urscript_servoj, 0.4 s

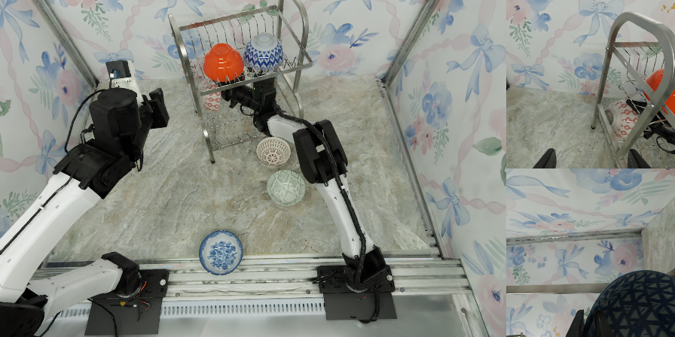R joints 27 150 113 44 -32 98, 585 83 171, 52 85 8, -4 12 -99, 10. L joints -27 63 64 -17 -28 -15, 357 206 349, 96 1 -27, 5 -99 12, 53. Camera -105 -19 836, 48 -2 -88, -2 -100 1
servoj([0.4643, 2.6143, 1.9637, 0.7603, -0.5642, 1.7172]) # right
rq_move(229) # right
servoj([-0.4731, 1.1043, 1.1129, -0.3040, -0.4873, -0.2630]) # left
rq_move(108) # left

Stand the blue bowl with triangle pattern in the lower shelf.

servoj([0.4594, 2.6331, 1.9952, 0.6614, -0.5985, 1.6811]) # right
rq_move(255) # right
rq_move(107) # left
